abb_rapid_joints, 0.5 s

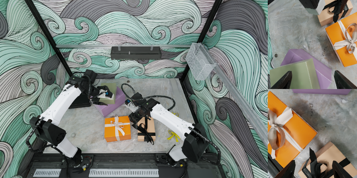R joints 43 85 71 -56 -8 -4, 229 -67 166, 19 34 -92, 74 -66 -9, 67. L joints -19 95 101 -75 29 87, 315 110 262, 13 -57 -81, -91 26 -33, 76. Camera -129 -65 882, 65 0 -76, -1 -100 0
T_ROB_R: MoveAbsJ [42.9,84.7,71.1,-55.6,-8.2,-3.8], vmax, fine, tool0;
T_ROB_R: g_MoveTo 67.5;
T_ROB_L: MoveAbsJ [-19.1,95.2,101.1,-75.0,29.3,87.0], vmax, fine, tool0;
T_ROB_L: g_MoveTo 75.8;

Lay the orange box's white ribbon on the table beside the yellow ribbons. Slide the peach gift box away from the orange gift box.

T_ROB_R: MoveAbsJ [47.5,71.4,59.3,-61.6,2.8,17.5], vmax, fine, tool0;
T_ROB_R: g_MoveTo 68.2;
T_ROB_L: MoveAbsJ [-33.1,95.3,94.8,-81.1,18.3,82.5], vmax, fine, tool0;
T_ROB_L: g_MoveTo 76.4;
